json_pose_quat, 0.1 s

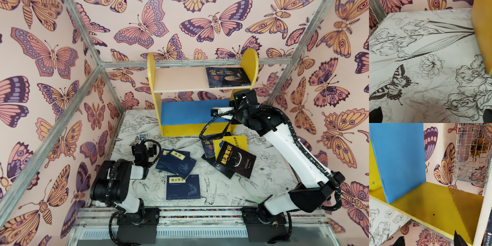R 383 -152 371, 84 3 -55, 55 1 84, 43. L 374 318 79, 90 16 -40, 13 -99 -11, 94. Camera -126 66 883, 64 1 -77, -1 -100 -2
{"right": {"position": [0.383, -0.152, 0.371], "rotation": [0.327, 0.615, 0.629, 0.345], "gripper": 0.043}, "left": {"position": [0.374, 0.318, 0.079], "rotation": [0.080, -0.837, -0.024, -0.541], "gripper": 0.094}}

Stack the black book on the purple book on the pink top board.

{"right": {"position": [0.364, -0.157, 0.347], "rotation": [0.341, 0.646, 0.585, 0.353], "gripper": 0.050}}
